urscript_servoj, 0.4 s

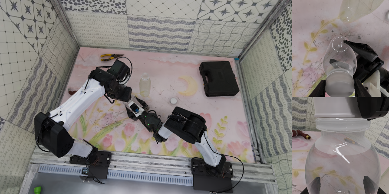R joints 61 131 49 81 17 -17, 294 129 84, 72 69 -2, 67 -69 28, 62. L joints -28 83 75 -64 5 -14, 276 151 179, 20 -22 -96, -24 -96 17, 41. Camera -98 26 920, 46 3 -89, 8 -100 1
servoj([1.0564, 2.2914, 0.8563, 1.4166, 0.3051, -0.2909]) # right
rq_move(72) # right
servoj([-0.4836, 1.4546, 1.3142, -1.1250, 0.0824, -0.2518]) # left
rq_move(134) # left

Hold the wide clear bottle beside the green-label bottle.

servoj([1.0555, 2.2845, 0.8572, 1.4080, 0.3018, -0.2946]) # right
rq_move(192) # right
servoj([-0.4961, 1.4745, 1.2878, -1.0730, 0.0741, -0.0972]) # left
rq_move(149) # left
